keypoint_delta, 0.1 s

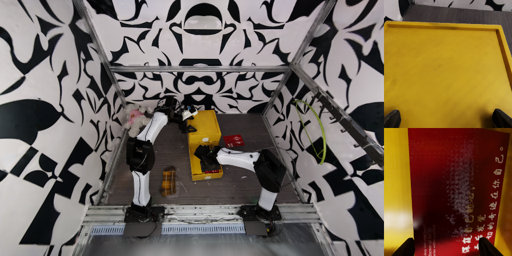R 121 849 376, 5 97 24, 99 -9 14, 61. L 19 659 565, 83 55 14, 16 1 -99, 89. Camera 894, 1 78 63, 100 -2 0

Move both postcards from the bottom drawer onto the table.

R521469502528501505497497499 L499512500494507494491511503
